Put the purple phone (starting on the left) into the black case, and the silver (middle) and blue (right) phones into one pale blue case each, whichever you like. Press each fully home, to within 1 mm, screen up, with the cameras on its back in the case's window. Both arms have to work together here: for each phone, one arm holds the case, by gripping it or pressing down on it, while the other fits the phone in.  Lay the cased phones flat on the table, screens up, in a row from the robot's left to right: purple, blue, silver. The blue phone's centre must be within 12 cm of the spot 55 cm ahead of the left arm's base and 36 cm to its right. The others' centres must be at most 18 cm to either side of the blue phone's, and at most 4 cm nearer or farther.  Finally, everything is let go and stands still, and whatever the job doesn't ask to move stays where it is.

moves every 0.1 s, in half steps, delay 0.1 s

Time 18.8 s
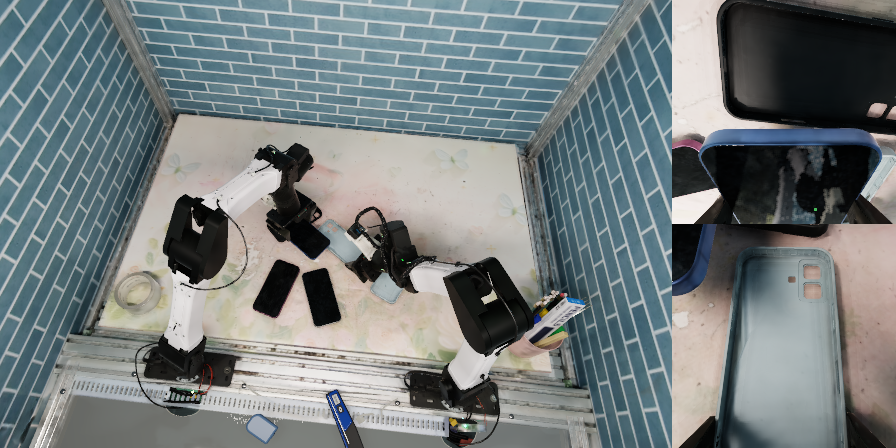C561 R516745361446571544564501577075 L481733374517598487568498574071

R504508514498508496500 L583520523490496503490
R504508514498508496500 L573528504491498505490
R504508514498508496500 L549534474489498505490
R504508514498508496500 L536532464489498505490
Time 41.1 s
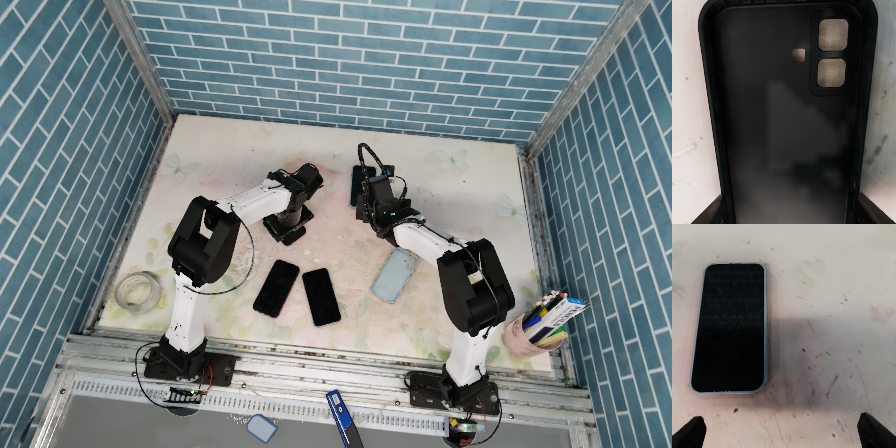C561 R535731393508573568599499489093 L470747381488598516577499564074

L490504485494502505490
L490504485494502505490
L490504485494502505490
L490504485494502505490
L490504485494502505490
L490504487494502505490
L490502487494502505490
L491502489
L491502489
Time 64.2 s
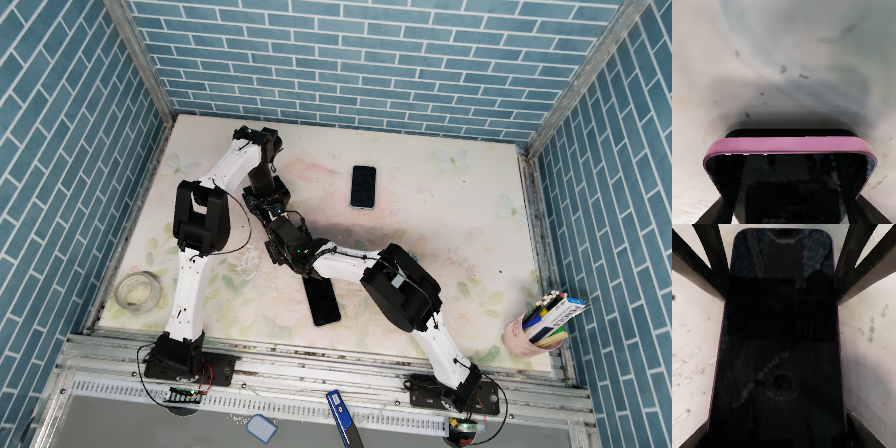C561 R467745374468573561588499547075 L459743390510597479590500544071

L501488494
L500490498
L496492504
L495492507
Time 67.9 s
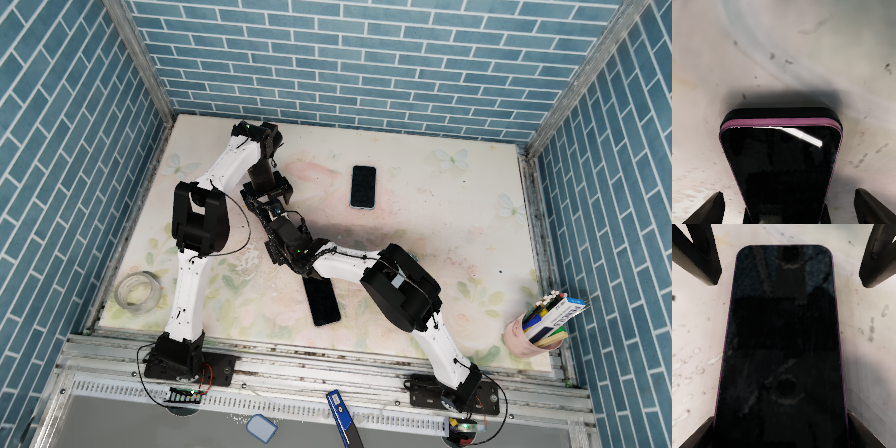C561 R467745374468573561588500547075 L460738391511598482590498544082

L501492474494500503466
L505500475496500502466
L506508481498500500474
L507506495506500499491
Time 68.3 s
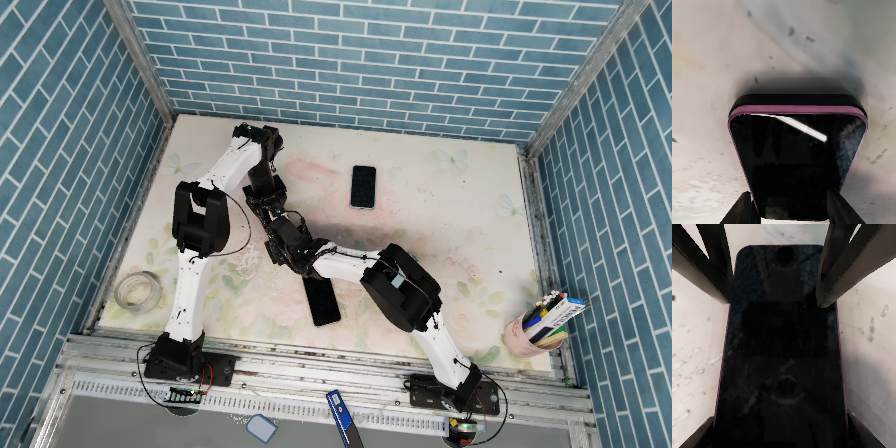C561 R467745374468573561588500547075 L460740387509597476590502544047

L506506503508500497495
L507506507510500497500
L507508507508502497500
L507516507508502499500
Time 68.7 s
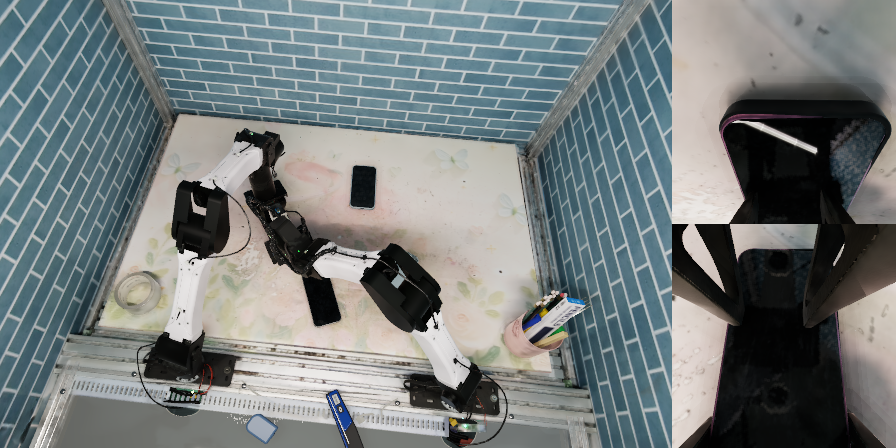C561 R467745374468573561588500547075 L460743386510597477590502544040

L507520507
L506522503
L504522504
L504524504
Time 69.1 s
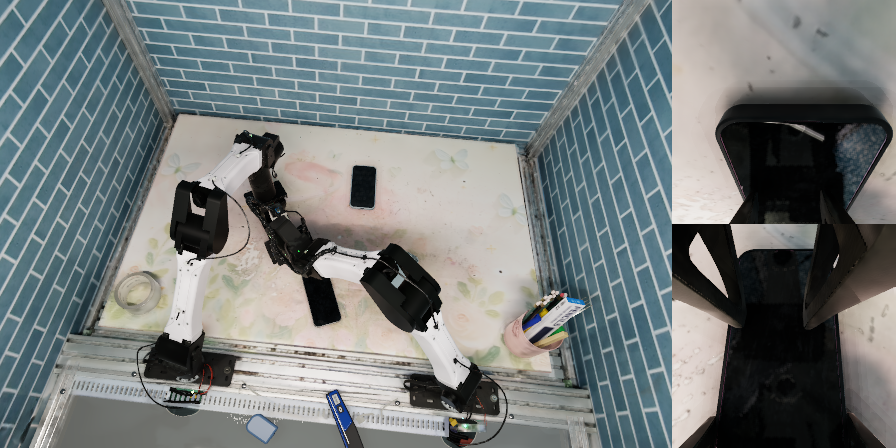C561 R467745374468573561588500547075 L460744386511597478590500544040

L504524504
L504524504
L504524504
L504524504
L504524504
L504524504
L504524504
L504524504
L504524504
L504524504
L504524504
L504524504
L504524504
R500500502500500500490 L503508506
L501494508
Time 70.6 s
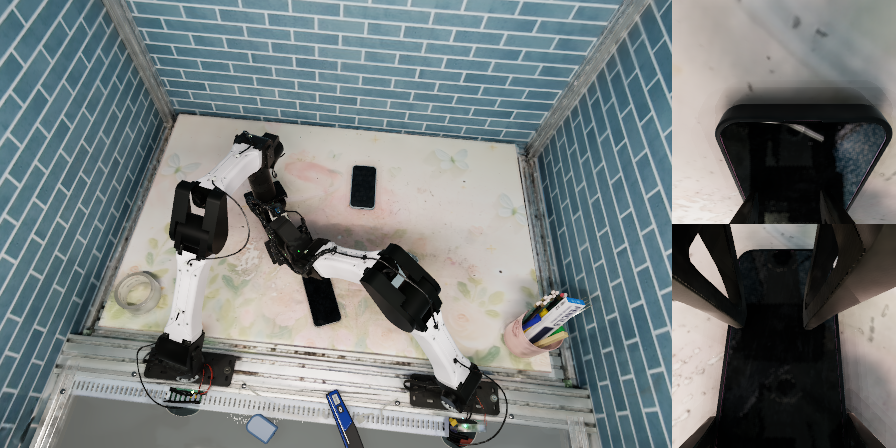C561 R467745374468573561588500547075 L460744386511597478590500544040

L498460514
L494426521
L462420506500500502540
L427432482494500503540
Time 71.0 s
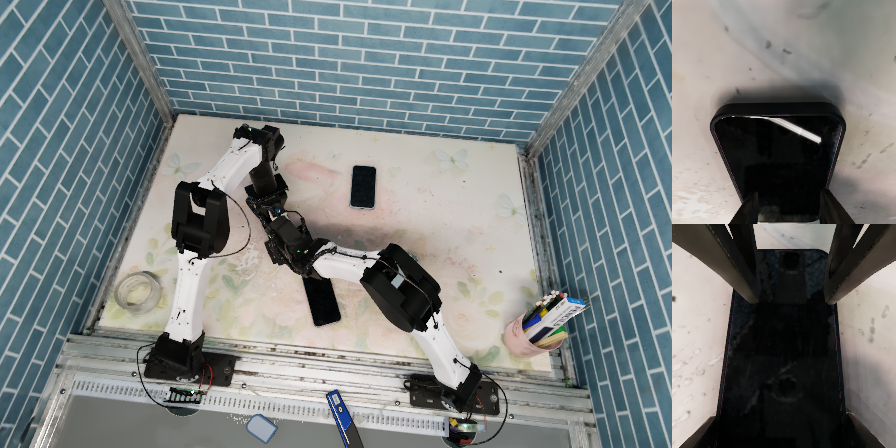C561 R467745374468572561588500547075 L461738390512598483590497544049

L380464457489498505531
L354468452493498505510
L350466455500500504505
L357468468508502503500
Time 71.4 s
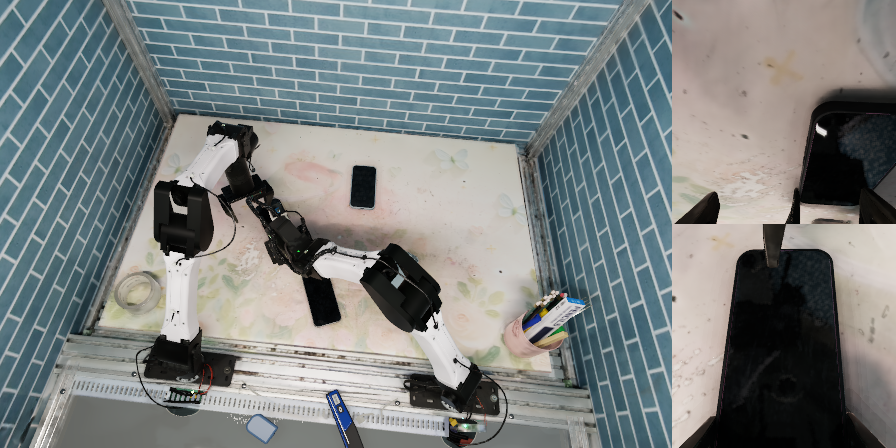C561 R467745374468572561588500547075 L444736384512596475587502549089

L383474479510506503500
L401482483510508503500
L432484490508510503500
L453482491508510503500
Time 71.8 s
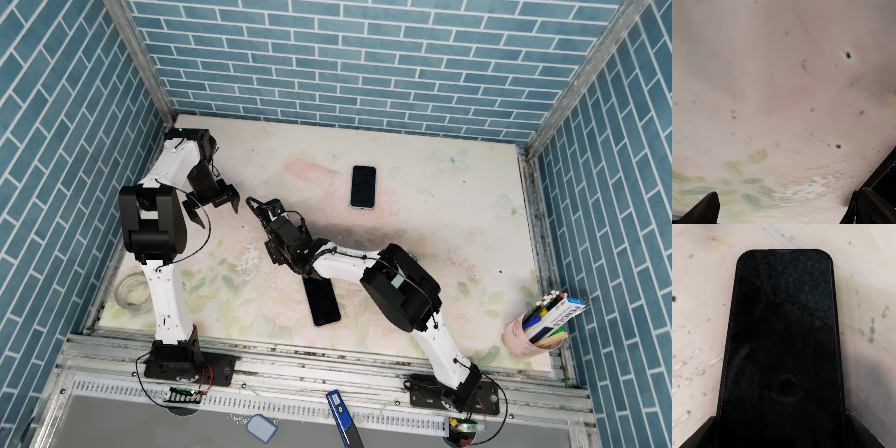C561 R467745374468572561588500547075 L425734380513596475586502552089

R494468503502500504490 L474480499508508503500
R491438507507500509490 L484478500506508503500
R494402503507500509490 L488478499506506503500
R500366500509500511490 L488478499506504503500
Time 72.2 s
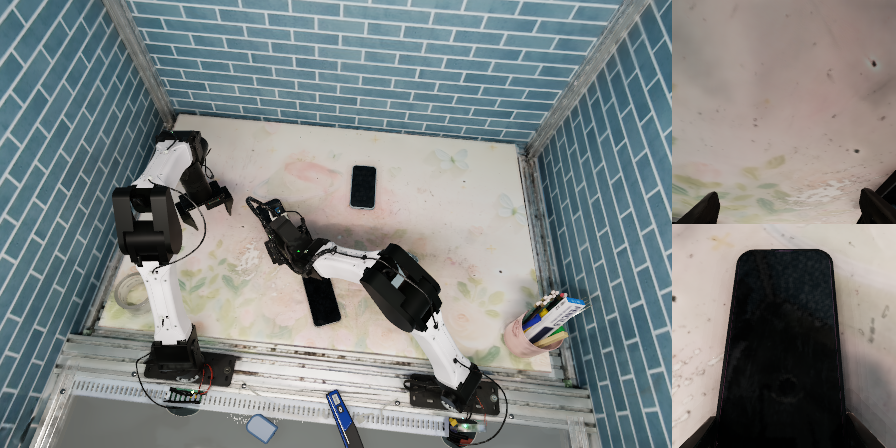C561 R467745374468572561588499547075 L422735379512596476587501550089

R501332506512500517490 L488478499506504503500
R500300518519500524490 L490478499506504503500
R515310557521522528490 L490480499
R531324595525546529490 L494488499
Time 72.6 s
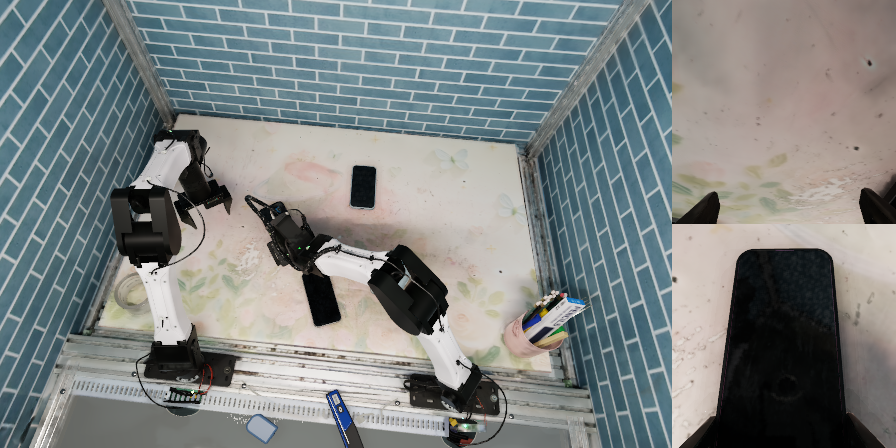C561 R471741371471577557587497549075 L422733379511597478588501548089

R553352629525566529490 L496496496
R573384645525578525490 L500502496
R585420645520582520490 L500502496
R594446636516582514490 L502502496
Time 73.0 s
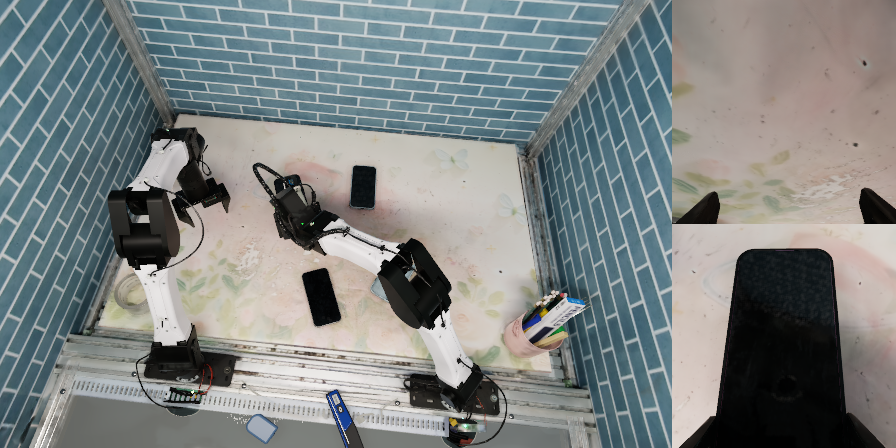C561 R478731387483574566597499525075 L421732380510597480588501548089

R579440630520562518490 L502502496
R559418630531540525490
R531416609539524528490
R503422592544516531490
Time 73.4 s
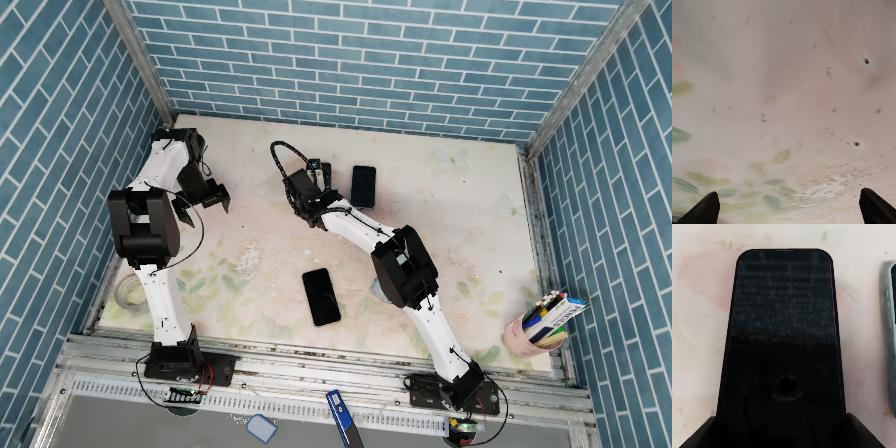C561 R492738403502575566600498499075 L421732379510597479588501548089

R482442569539510526490
R475464547533506520490
R479474531524506515490
R485474524519506510490
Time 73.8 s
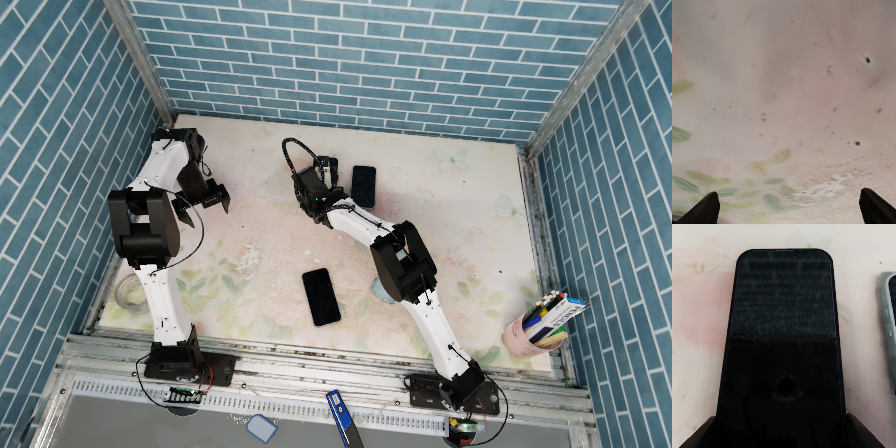C561 R495744409502572569600501495075 L421732379510597479588501548089

R487462524515504508490
R490472517509504505490
R493480511504504502490
R498488504500504498490
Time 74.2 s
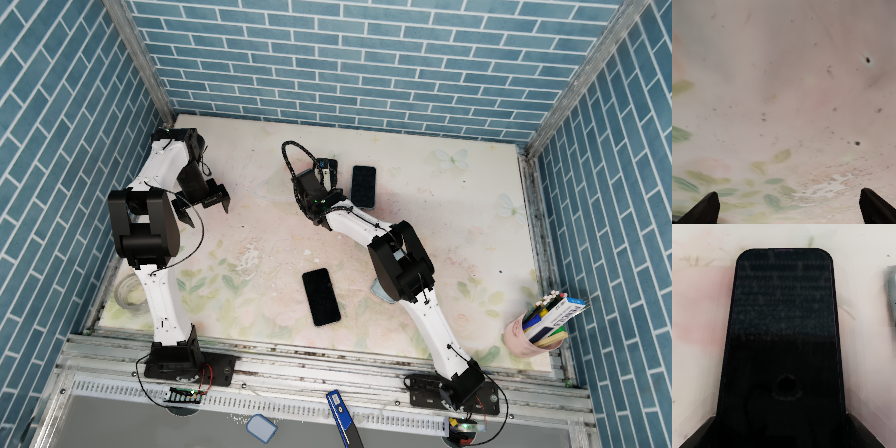C561 R494745410503571570600501495075 L421732379510597479588501548089

R502494500
R504502496498504496490
R504502496
R504500496
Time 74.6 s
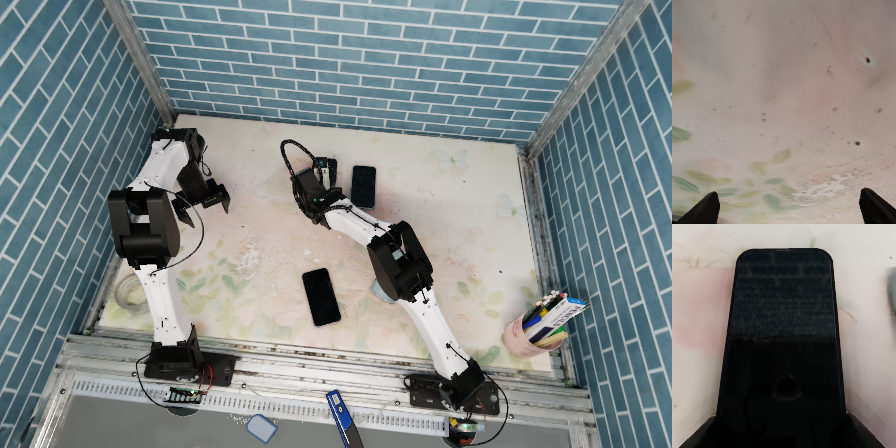C561 R494745410503572569600501495075 L421732379510597479588501548089

R504500496500504496520
R504500496500504496520
R504500496500502498515
R499502494
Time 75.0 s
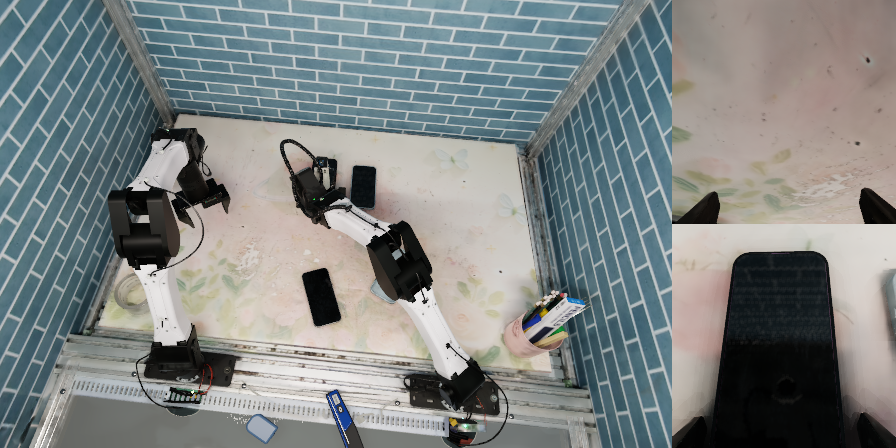C561 R494745411505572570600500494093 L421732379510597479588501548089

R499502494
R501502494
R504490479496502496500
R506478467494502497500
R510460443491504493500
R511440422489504491500
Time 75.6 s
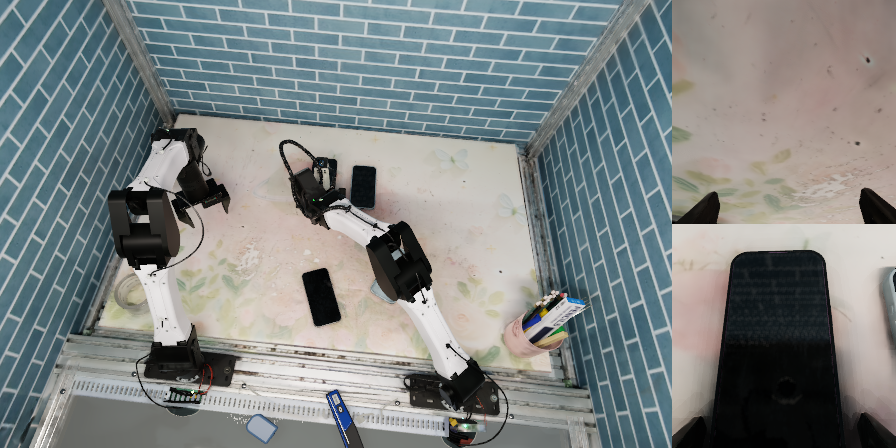C561 R494745410506572569600499492093 L421732379510597479588501548089

R523416423491502493500 L519500494
R533398440498500498500 L539500486500498498500
R568376482513498511500 L575492471504496498500
R589352520529494523500 L611478465511498495500
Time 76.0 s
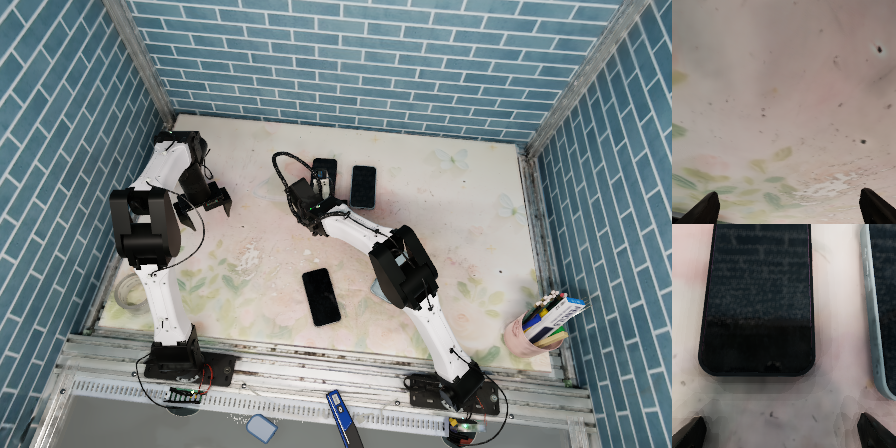C561 R498744396512578561599490494093 L423734376510596475588503548089

R606356532533494528500 L636462458517500494500
R607362536536494530500 L644456453517500492500
R596388527535494526500 L643466447513498490500
R585412519533492522500 L640478440507498491500
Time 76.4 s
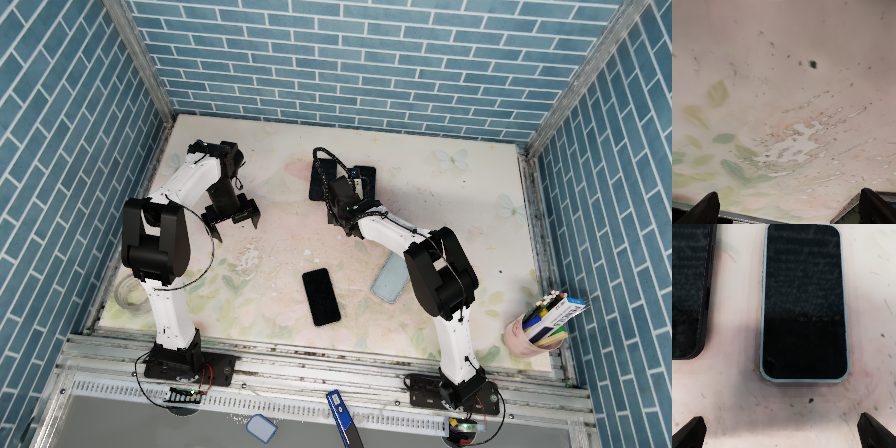C561 R520738392510579561599492493093 L444730366510597477591500542089

R572430516530498519500 L638490436505498491500
R564436515528502515500 L638494436505498491500
R545430523528506513500 L637502434505498491500
R529426525528508513500 L638508436505500493500
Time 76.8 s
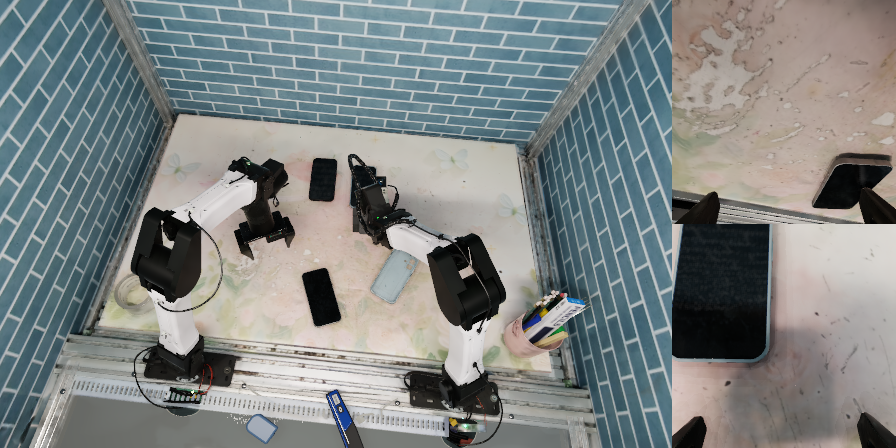C561 R535741387510580559599493493093 L465730353510596475593500537089

R508418533530506513500 L634514440505500493500
R500416534530504513500 L632520443503500494500
R498412538530504513500 L606522458502500498500
R498412538530504515500 L583520470504504502500
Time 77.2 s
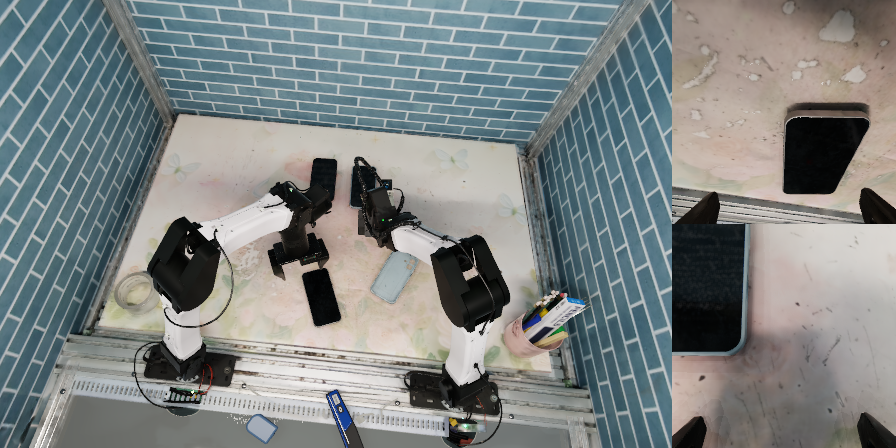C561 R537742386511580558599492492093 L485733340508596475595500530089

R496412539530504515500 L551506490506504501500
R496414539530504513500 L530498499506504501500
R496420535528502513500 L515496508506500501500
R495440527521502510500 L509498509506500501500
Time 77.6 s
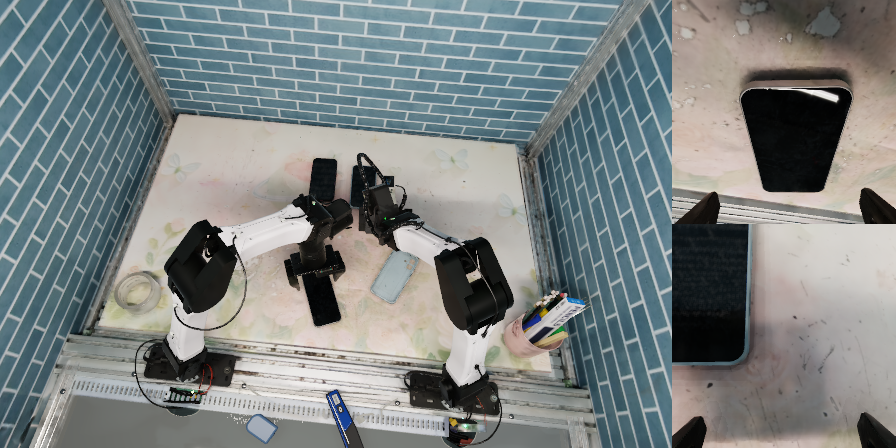C561 R537737388510577563599495491093 L492735336506597475596501526089

R496466519513500507500 L509498507
R497488508 L509498507
L509498505
L509498507
